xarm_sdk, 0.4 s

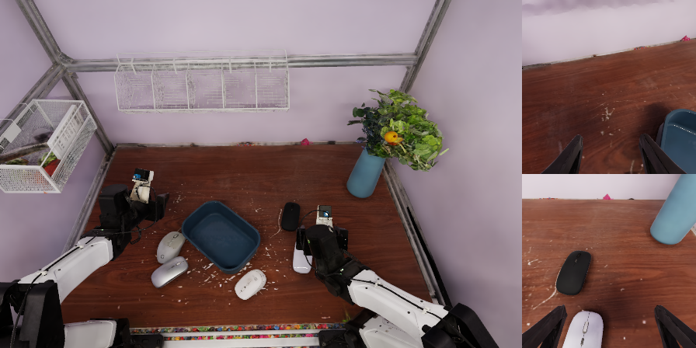R 287 -232 113, 85 -8 -52, -7 -100 4, 88. L 387 257 164, 86 -22 -47, -25 -97 -1, 55. Camera -127 -50 886, 63 -1 -77, -2 -100 0
right.set_servo_cartesian([287.3, -231.9, 112.9, 175.6, -58.7, -0.5])
right.set_gripper_position(850)
left.set_servo_cartesian([386.9, 257.3, 163.8, -178.4, -62.0, -16.0])
left.set_gripper_position(531)

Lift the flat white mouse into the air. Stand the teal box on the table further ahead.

right.set_servo_cartesian([198.3, -182.4, 89.8, 178.7, -44.0, -10.2])
left.set_servo_cartesian([378.2, 159.6, 132.7, -192.5, -38.9, -33.1])
left.set_gripper_position(524)
